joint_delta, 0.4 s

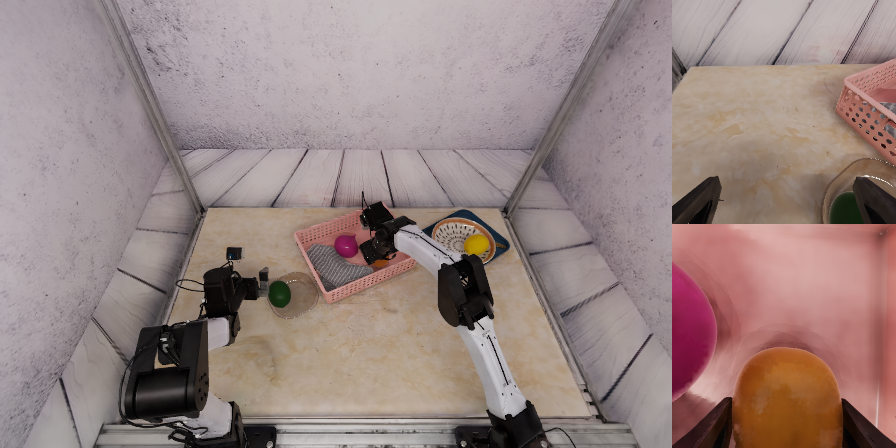R joints 27 145 125 -47 8 -2, 530 -65 35, 41 5 -91, 42 -90 14, 71. L joints 6 88 27 37 12 2, 404 317 114, 91 -10 -39, -9 -99 5, 95. Camera -130 72 907, 67 0 -74, 0 -100 0

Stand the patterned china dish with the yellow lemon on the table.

R504499496505519503511
